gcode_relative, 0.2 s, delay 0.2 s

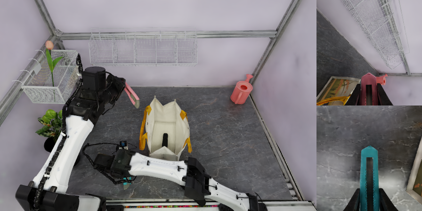R 172 198 63, 34 7 -94, 14 -99 -2, 28. L 410 201 372, 87 -27 -40, 22 -52 83, 24. Camera -115 59 866, 63 -1 -77, -1 -100 0

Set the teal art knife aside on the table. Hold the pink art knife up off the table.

T1 G91 G1 X0.6 Y0.2 Z-10.8 A0.3 B0.2 C-0.2 S0.0
T2 G91 G1 X0.5 Y0.2 Z1.3 A-0.1 B-0.3 C0.1 S0.0
